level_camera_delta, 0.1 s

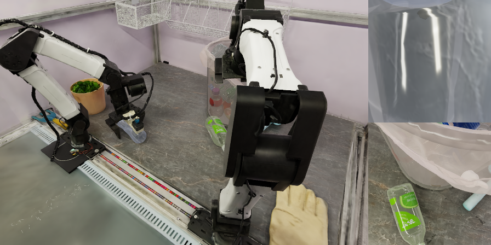R 158 297 570, 10 77 63, 99 -7 -8, 92. L -219 560 647, 10 99 -4, -75 5 -66, 91. Camera 577, 0 63 78, 100 0 0

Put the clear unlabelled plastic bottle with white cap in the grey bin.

R492533496496493499501 L502501503502500500501
